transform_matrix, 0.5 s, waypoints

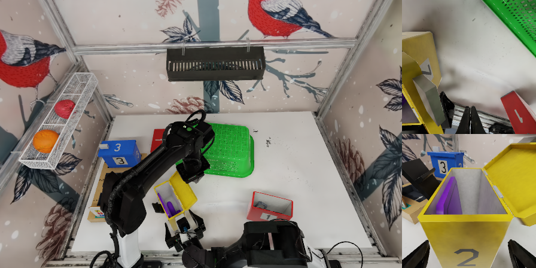R 157 147 79, 86 48 -16, 49 -87 1, 90. L 270 84 165, -7 -7 -100, 49 -87 3, 0. Camera -109 48 894, 63 2 -78, 0 -100 -3
right matrix: 0.138 0.490 0.861 0.157 0.088 -0.872 0.482 0.147 0.987 0.009 -0.163 0.079; gripper: 0.090
left matrix: 0.868 0.492 -0.065 0.270 0.488 -0.870 -0.066 0.084 -0.089 0.025 -0.996 0.165; gripper: 0.000

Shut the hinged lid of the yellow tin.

right matrix: 0.137 0.501 0.855 0.156 0.072 -0.866 0.496 0.152 0.988 -0.006 -0.154 0.082
left matrix: 0.868 0.492 -0.074 0.266 0.490 -0.871 -0.046 0.089 -0.087 0.004 -0.996 0.166
